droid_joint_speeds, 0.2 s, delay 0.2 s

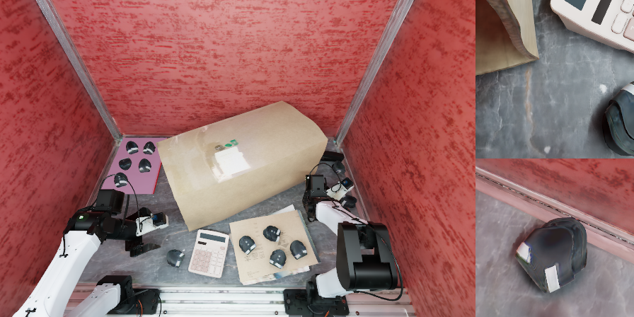R joints 0 86 40 -9 47 46, 321 -433 94, 38 -75 -55, -89 -46 1, 89. L joints 0 53 43 -64 31 73, 173 217 134, 24 -51 -82, -96 -25 -12, 81. Camera -122 -45 878, 64 -1 -77, 0 -100 1

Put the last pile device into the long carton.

[0.00, 0.00, 0.00, 0.00, 0.00, 0.00, 0.01, -0.21, 0.13, 0.21, -0.32, -0.17, 0.24, 0.10]
